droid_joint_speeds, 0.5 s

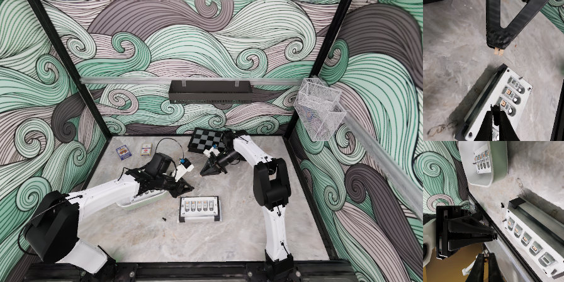R joints 18 124 107 -78 -60 4, 336 -36 178, -32 81 -49, 2 -51 -86, 6. L joints -32 89 57 -20 30 3, 283 21 142, 18 -71 -68, -77 -53 36, 8. Camera -123 -65 854, 69 -1 -72, 0 -100 1

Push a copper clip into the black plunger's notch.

[0.00, -0.01, -0.01, 0.01, 0.00, 0.00, 1.00, 0.04, 0.13, 0.14, -0.04, 0.07, 0.16, 1.00]
